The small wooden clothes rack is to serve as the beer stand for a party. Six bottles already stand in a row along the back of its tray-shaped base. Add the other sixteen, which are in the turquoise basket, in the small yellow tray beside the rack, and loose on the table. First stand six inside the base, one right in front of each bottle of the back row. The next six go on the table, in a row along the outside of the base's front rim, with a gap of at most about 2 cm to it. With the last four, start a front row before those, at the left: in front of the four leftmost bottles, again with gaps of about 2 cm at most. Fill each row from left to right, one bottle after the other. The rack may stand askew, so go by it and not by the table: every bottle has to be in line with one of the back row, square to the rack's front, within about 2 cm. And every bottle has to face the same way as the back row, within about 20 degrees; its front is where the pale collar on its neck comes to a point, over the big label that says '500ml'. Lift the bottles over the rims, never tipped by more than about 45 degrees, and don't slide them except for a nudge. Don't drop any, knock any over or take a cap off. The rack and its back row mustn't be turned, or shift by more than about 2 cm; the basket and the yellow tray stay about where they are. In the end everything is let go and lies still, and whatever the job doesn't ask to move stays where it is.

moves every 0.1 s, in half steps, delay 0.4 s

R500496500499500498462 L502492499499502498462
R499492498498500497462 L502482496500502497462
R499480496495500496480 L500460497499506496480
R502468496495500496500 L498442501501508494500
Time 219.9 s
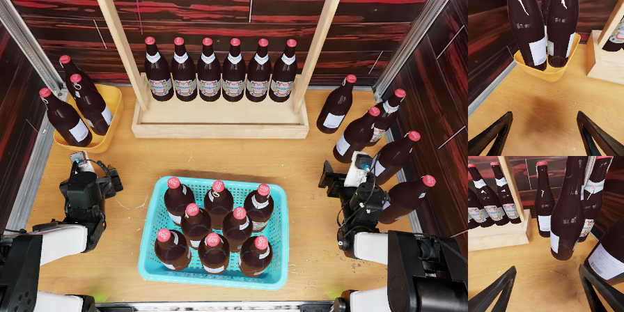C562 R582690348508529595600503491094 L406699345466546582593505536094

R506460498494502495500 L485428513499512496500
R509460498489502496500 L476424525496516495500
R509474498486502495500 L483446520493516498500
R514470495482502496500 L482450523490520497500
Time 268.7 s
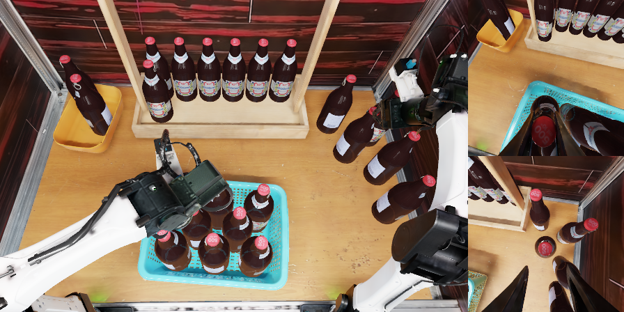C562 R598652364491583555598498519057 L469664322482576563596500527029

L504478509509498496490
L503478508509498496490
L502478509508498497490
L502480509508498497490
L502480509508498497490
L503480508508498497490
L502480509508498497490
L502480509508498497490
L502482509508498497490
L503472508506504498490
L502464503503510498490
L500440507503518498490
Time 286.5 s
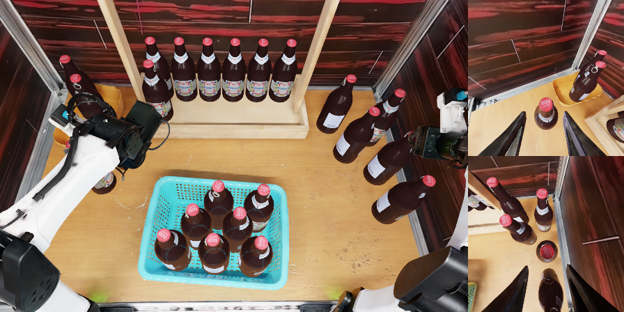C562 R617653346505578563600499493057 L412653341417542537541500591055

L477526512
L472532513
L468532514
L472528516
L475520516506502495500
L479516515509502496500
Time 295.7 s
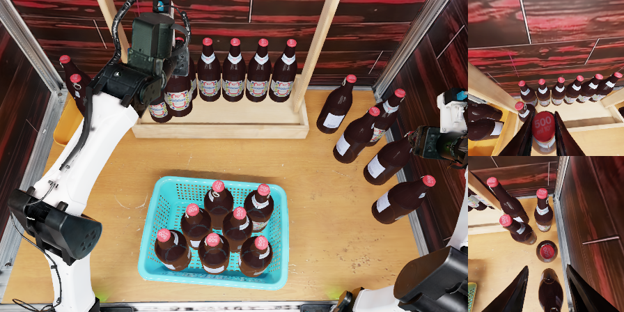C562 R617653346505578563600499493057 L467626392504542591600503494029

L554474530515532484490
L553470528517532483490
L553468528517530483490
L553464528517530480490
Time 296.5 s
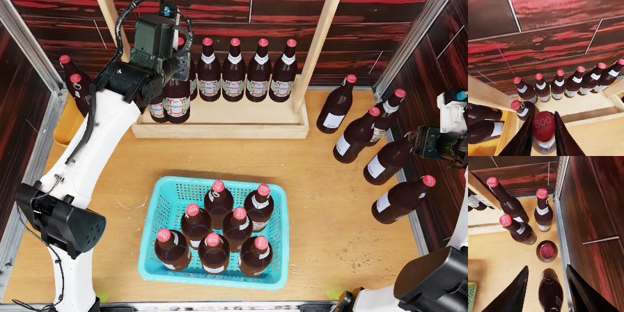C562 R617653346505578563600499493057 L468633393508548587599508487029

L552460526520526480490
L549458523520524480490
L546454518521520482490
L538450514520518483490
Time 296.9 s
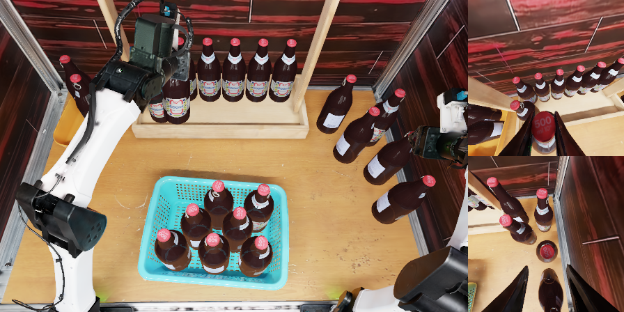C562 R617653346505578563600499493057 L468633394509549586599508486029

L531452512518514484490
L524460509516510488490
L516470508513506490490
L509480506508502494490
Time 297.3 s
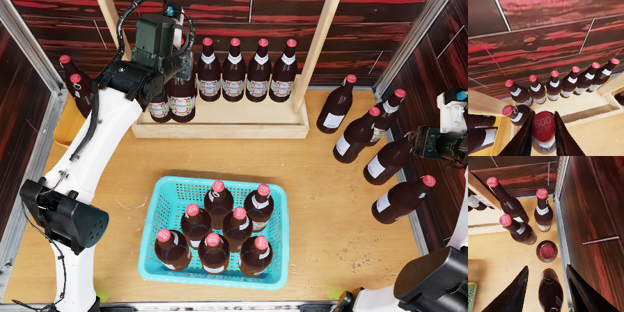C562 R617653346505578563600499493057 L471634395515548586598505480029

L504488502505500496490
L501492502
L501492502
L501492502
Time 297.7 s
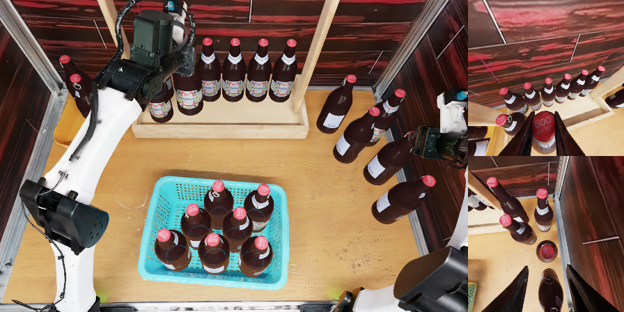C562 R617653346505578563600499493057 L475630396522542588597501475029

R500504503504500499500 L497502510
R499506506509500498500 L495514516
R500510510512500499500 L489532528
R500504513513500498500 L483552540
R501496519516500498500 L478570548
R501494522516498498500 L477578549
R499496523516498498500 L482578546
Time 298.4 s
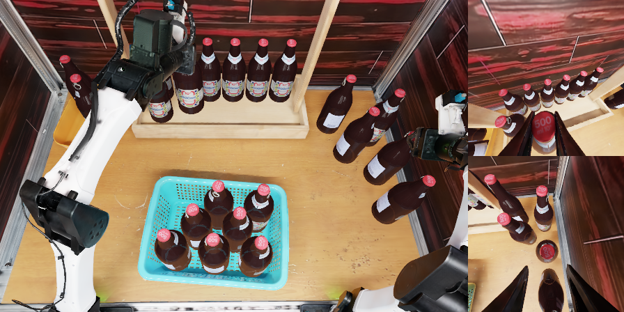C562 R617654346505578563600499493057 L475629397522542588597501475029

R498500524513498498500 L485572541
R498504524512498499500 L490562530
R498504524510500500500 L491554524504504499490
R498508524510500500500 L490548517506504501490
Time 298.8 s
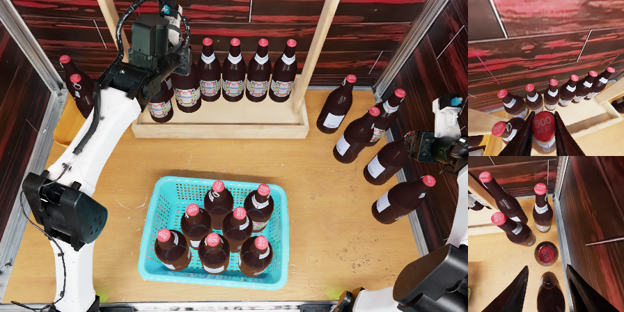C562 R617658347505576565600499493057 L471637403521541589597500477029

R496514525508498501500 L491546514506504501490
R495518526 L493542510504504499490
R496518525 L492534509506502498490
R496520525 L495528506506502498490
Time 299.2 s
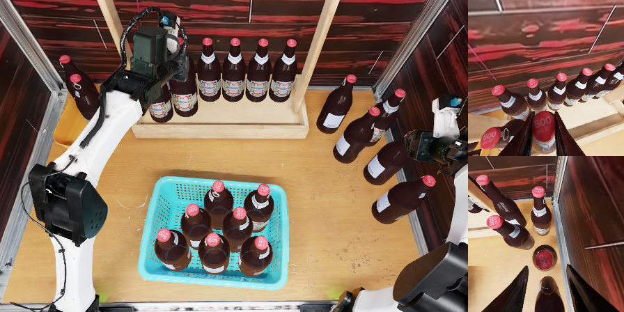C562 R618659349507574567600498492057 L468646406520543588597500478029

R495522524 L496522505507502500490
R494520522 L497518502507502500490
R494518519 L498514501507502500490
R495514516501500502492 L497512502504502499490
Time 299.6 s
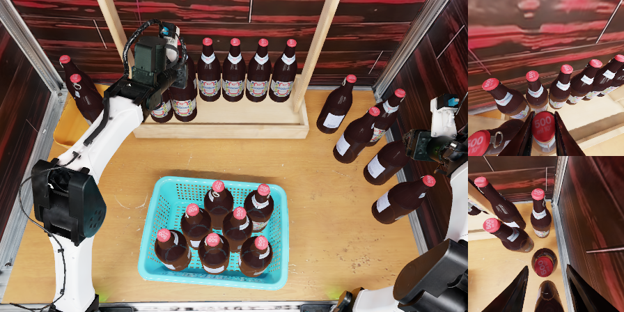C562 R619660351507572569600497492057 L467655408521543588597500477029

R495514514501500502492 L498508501
R494512512501500502481 L497508500
R497514510500500503486 L497508500
R497512510500500503492 L496510498
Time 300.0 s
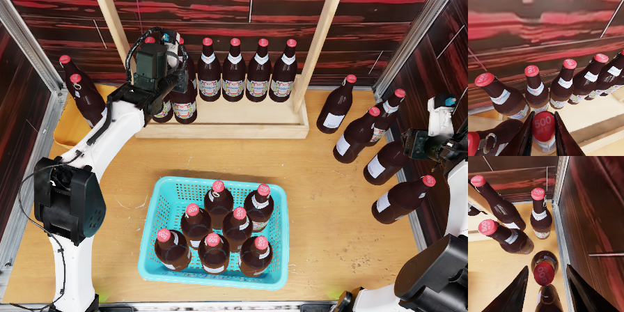C562 R619662353507572569600498493057 L467658408521542588597500477029

R497512510 L496510498
R498510507 L496510498
R498506504 L496508498
R500502503500500500486 L496508498
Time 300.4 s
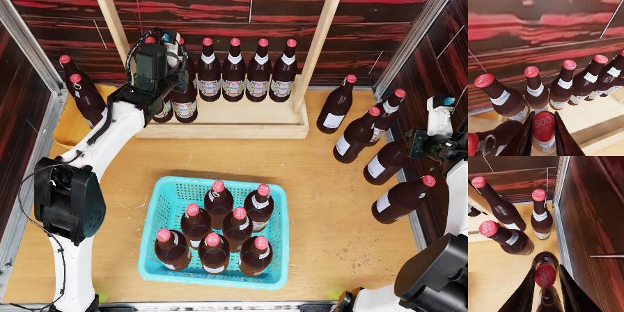C562 R618662353507572570600498493036 L467658409521541589597500477029

R498500501500500500486 L495508496
R500500500500500500492 L496508495
R502500499500500500493 L496508495
R503500500500500500493 L498508494
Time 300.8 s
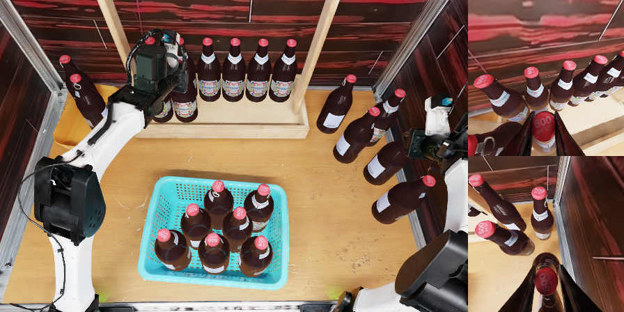C562 R618663354506572569600499493036 L467658409522540589597500476029

L498508494
R505480506506500495472 L498508494
R507466512512498493490 L498508494
R507458517516498491490 L498508494
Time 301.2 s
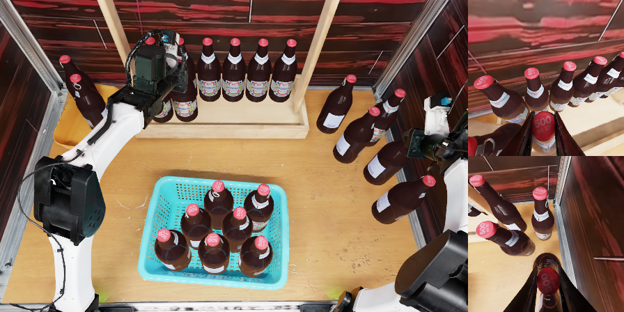C562 R618663354506572569600499493029 L467658409522539589597500476029

R507458517516498491490 L498508494
R507458517516498491490 L498508494
R507458517516498491490 L499508496
R507458517516498491490 L499508496
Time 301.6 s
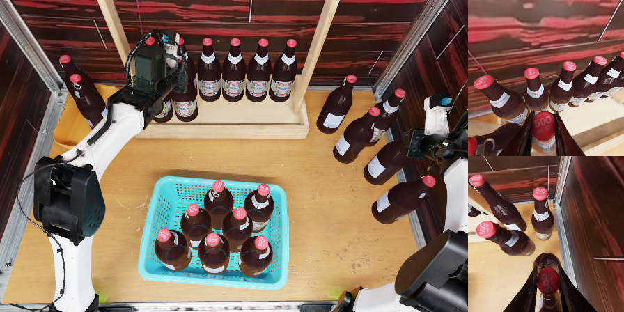C562 R618663354506572569600499493029 L467658409522539589597500476029

R506460515514498492490 L499508496
R506460515514498492490 L498508497
R508460514514498492490 L499508498
R506460515514498492490 L499506498
R506462515514498492490 L499506498
R505462516514498492490 L499506498
R505464514512498493490 L499506498
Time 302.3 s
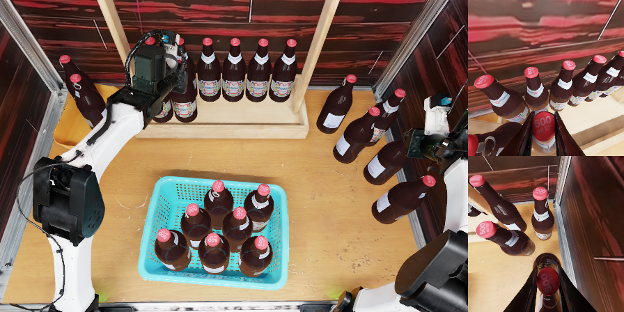C562 R618663354506572569600499493029 L467658409523539589597500475029

R506466511511498494490 L500506500
R502468503506506498490 L500506500
R500472497500514500490 L500506500
R498468494500520500490 L500506500
R496468488498522501490 L500506500
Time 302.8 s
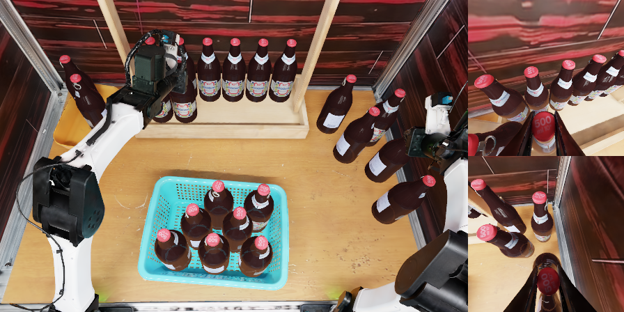C562 R618663355507570571600498493029 L467658408523540589597500475029

R494466485500522503490 L500506500
R493462480500520503490 L500506500
R491464477498518504490 L500506500
R487466475498516504490 L500504500
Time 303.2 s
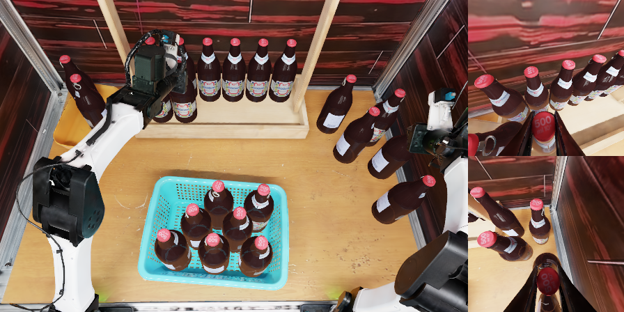C562 R619660356511569571599496489029 L467658408523540589597500475029

R483470473497514502490 L500504500
R485474476497512502490 L500504500
R491478477498510501490 L500506500
R495478479498508501490 L500506500
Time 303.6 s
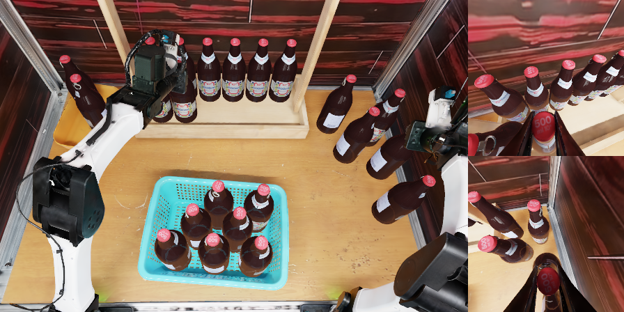C562 R618659356514571569598498482029 L467658408523540589597500475029

R497478480500508500490 L500504500
R497478480500508500490 L500504500
R497476480500506500490 L500504500
R497480482 L500504500
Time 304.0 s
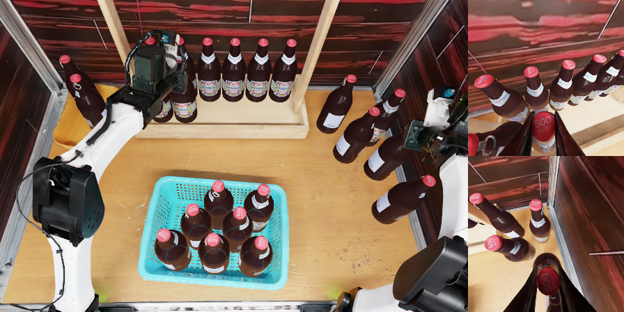C562 R616658356515572568598499480029 L467658408523540589597500475029

R497486490 L500504500
R500496497 L500504500
R501504502 L500504500
R501506502 L500504500
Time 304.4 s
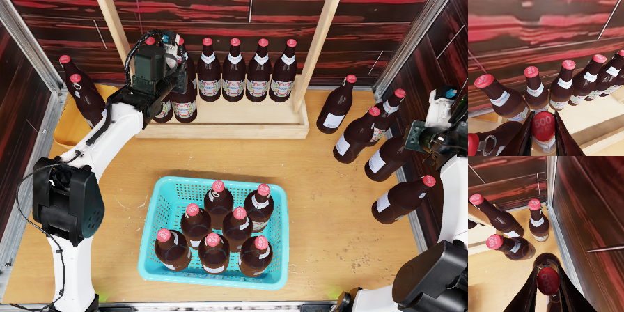C562 R616657354516572568598499478029 L467658408523540589597500475029

R501506502 L500504500
R500506503 L500504500
R501504504 L500504500
R501504504 L500504500
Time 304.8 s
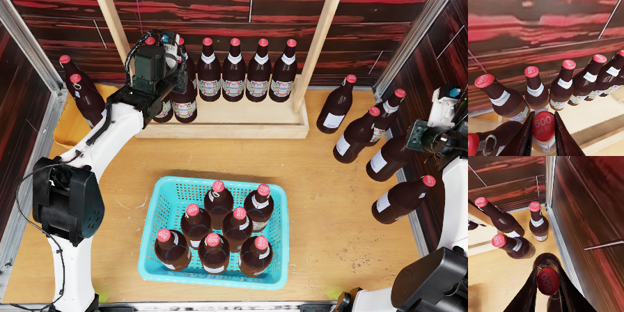C562 R616655353517571568597499477029 L467658408522540589597500475029

R501504504 L500504500
R501504504 L500504500
R501504504 L500504500
R501504504
R501504504 L500504500
R501504502
R501506502
R501506502
R501506502
R501504502
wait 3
R493496498500506500490 L500504500500500500528
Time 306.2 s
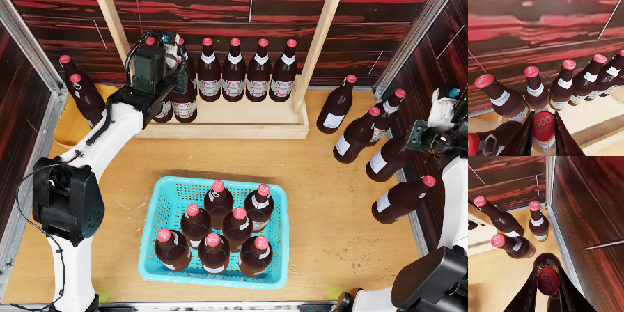C562 R616655353517572568597499477029 L467658408522540589597500475029

R488492494500510500490 L500504500500500500528
R473486487499518498490 L500504500500500500525
R462480479502526499490 L500508500
R447480465502536499490 L498500494
R437482452502542499490 L498490487
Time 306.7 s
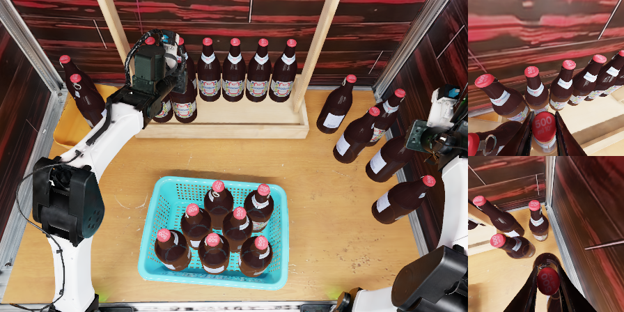C562 R616655353517572567597499476029 L467658408522540589597500476043

R436492443499548498490 L493470473
R443506443496552498490 L490454463496502505500
R457518442492554496490 L489444451495502506500
R470522443490554493490 L490450446492504506500
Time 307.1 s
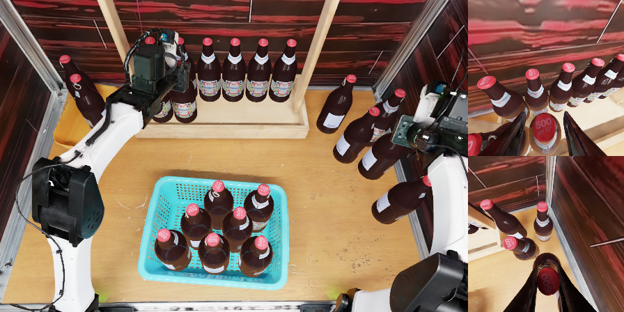C562 R610654355522572566596498471029 L467657409523538590597499476056

R496518444490546490490 L492482459490504507500
R503516443490548487490 L485498463486506508500
R500514446491548484490 L478512467484506509500
R497512445490550480490 L452522466484508509500
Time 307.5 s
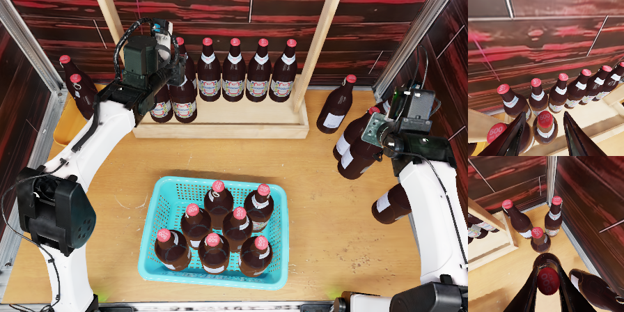C562 R592652352530571564590500457029 L465644404523535591597499476056

R490512450487546480490 L434520464487512510500
R508508457489540481490 L448526474489512508500
R516504458491540477490 L449534481489512508500
R520500453490540473490 L450546482489516508500
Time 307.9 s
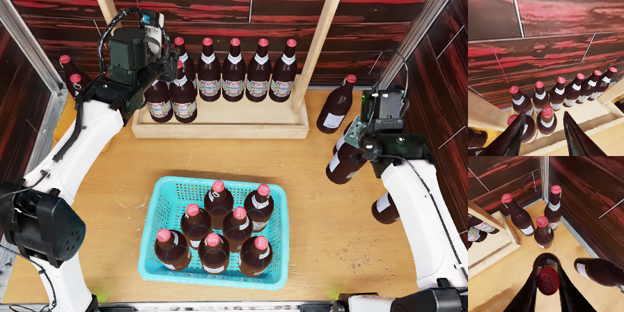C562 R586653349537572559585500447029 L463636399523534591597499476056

R527500453487536470490 L463554483486516508500
R521502455487534470490 L451548484489514508500
R516502454487534472490 L445542486492516506500
R524500455487530470490 L464540485492516506500
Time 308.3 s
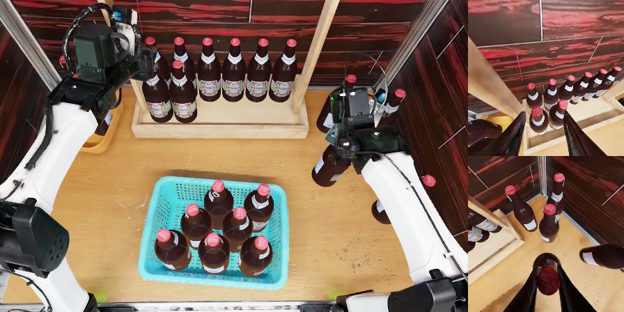C562 R576655348541573554579502438029 L449633395523535591597499476056

R522500456489528471490 L459538488494514505500
R522500456490528473490 L457540489494516505500
R519498459490528473490 L449542488494516505500
R514498462490528473490 L439542488495516504500
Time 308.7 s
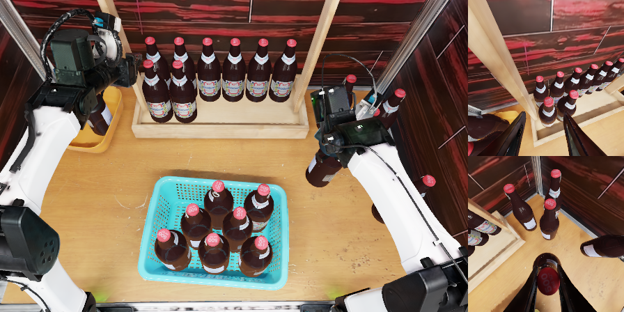C562 R572655348545573551574502433029 L440636394525538589596500473056

R515500464491526474490 L442542488495516504500
R518500464491526474490 L452540488495518504500
R527500463491524474490 L457538489495518504500
R530498463490522473490 L461544491495518504500
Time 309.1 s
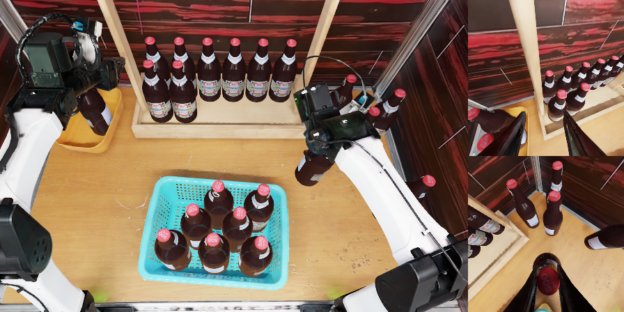C562 R565656348545575549570505428029 L428639393527539588596500471056

R534498462490520473490 L462550493494516502500
R537498463489518471490 L464556495491516502500
R543498461487516470490 L466564498491516502500
R547498460486516468490 L468570501488516501500
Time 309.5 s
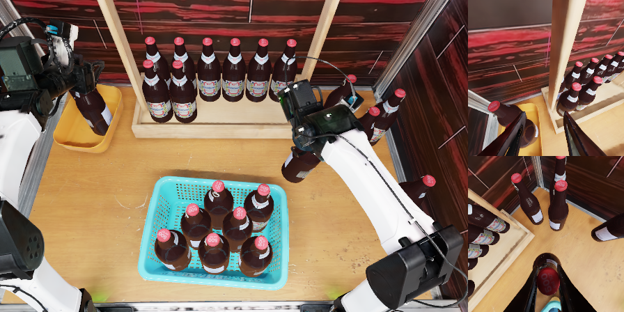C562 R558657349543576549565511425029 L416640391528538588595501469056

R552498459485514466490 L472576503487516500500
R552498459485512466490 L476576505487514500500
R553498461485512466490 L478568504487514500500
R553498461485512466490 L482562503489512498500
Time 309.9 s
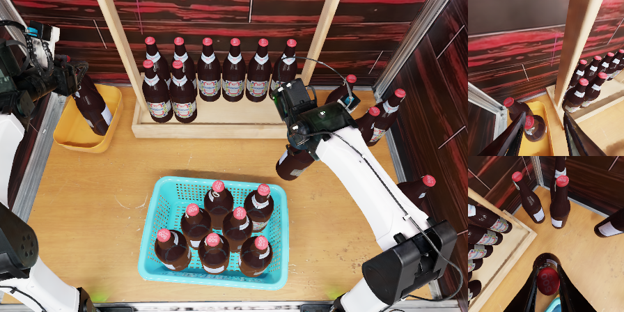C562 R556657350543576549563514423029 L408639389530536588594503467056

R551496462485510466490 L491558504489512498500
R548496467486508468490 L494556505489512498500
R543494471490508470490 L495556506489512498500
R537492475491506474490 L495556506489510498500
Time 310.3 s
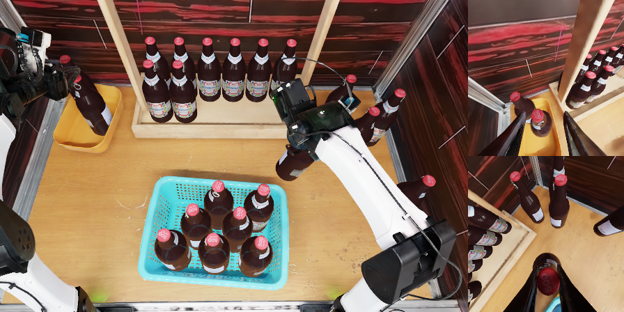C562 R556657350543577548562514422029 L402643389531537587594503465056

R530494480493504478490 L494558505489508498500
R524496485494502482490 L494558505489508498500
R517498490495502486490 L496558505488510497500
R511500494497500492490 L496558505488510497500
